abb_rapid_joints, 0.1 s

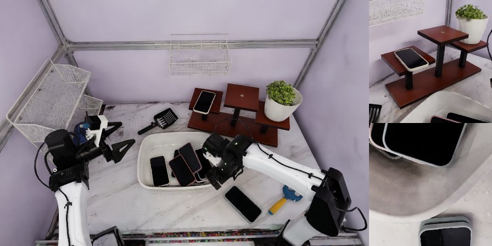R joints 45 93 77 -67 5 7, 229 -92 131, 13 2 -99, 61 -79 6, 88. L joints 23 58 51 -8 75 12, 287 250 339, 60 -80 -7, -80 -60 3, 89. Camera -116 57 878, 64 -1 -77, -2 -100 0
T_ROB_R: MoveAbsJ [44.8,92.7,77.2,-67.4,4.8,7.0], vmax, fine, tool0;
T_ROB_R: g_MoveTo 88.0;
T_ROB_L: MoveAbsJ [23.2,57.7,51.2,-7.5,75.2,12.0], vmax, fine, tool0;
T_ROB_L: g_MoveTo 88.5;

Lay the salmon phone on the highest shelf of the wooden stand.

T_ROB_R: MoveAbsJ [51.0,112.5,101.3,-78.2,11.2,18.9], vmax, fine, tool0;
T_ROB_R: g_MoveTo 89.0;
T_ROB_L: g_MoveTo 89.0;
